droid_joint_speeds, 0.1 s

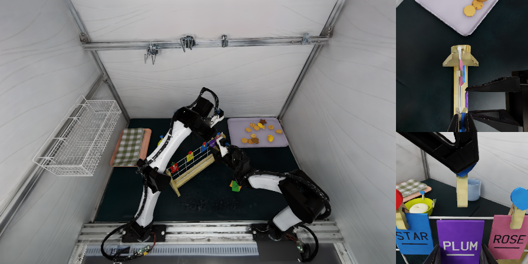R joints 35 91 36 48 -3 -1, 368 -38 187, 79 61 -11, 61 -79 1, 36. L joints -39 125 147 -80 8 12, 382 -22 274, 32 -42 -85, -79 -61 0, 6. Camera -121 33 895, 64 1 -77, -1 -100 -2

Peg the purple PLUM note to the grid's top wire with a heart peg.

[0.03, -0.02, -0.03, -0.01, 0.00, -0.02, 0.74, 0.00, 0.00, 0.00, 0.00, 0.00, 0.00, 1.00]
